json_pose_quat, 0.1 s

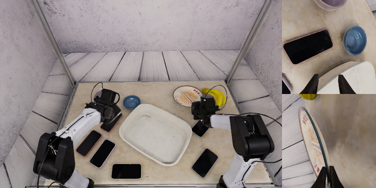R 467 -257 71, 79 10 -61, -60 -7 -79, 4. L 374 208 133, 52 -7 -85, 57 -71 41, 33. Camera -146 37 885, 66 2 -75, 1 -100 -2
{"right": {"position": [0.467, -0.257, 0.071], "rotation": [0.333, -0.672, 0.594, -0.291], "gripper": 0.004}, "left": {"position": [0.374, 0.208, 0.133], "rotation": [0.134, 0.895, 0.354, 0.237], "gripper": 0.033}}

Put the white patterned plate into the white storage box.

{"right": {"position": [0.477, -0.257, 0.086], "rotation": [0.355, -0.661, 0.585, -0.309], "gripper": 0.000}, "left": {"gripper": 0.032}}
